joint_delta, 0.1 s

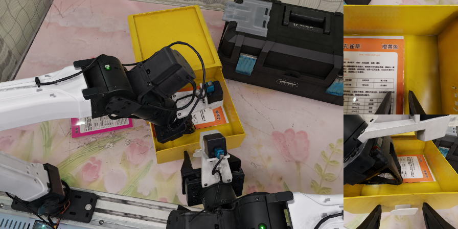R joints 101 73 52 -47 66 66, 104 -32 201, 86 32 -39, 35 -94 -1, 61. L joints -58 77 66 -46 3 9, 174 6 183, 22 -51 -83, -92 -38 -1, 25. Camera -107 0 744, 47 7 -88, 16 -99 1

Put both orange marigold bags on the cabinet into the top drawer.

R501504499483482506502 L497496497503504500501
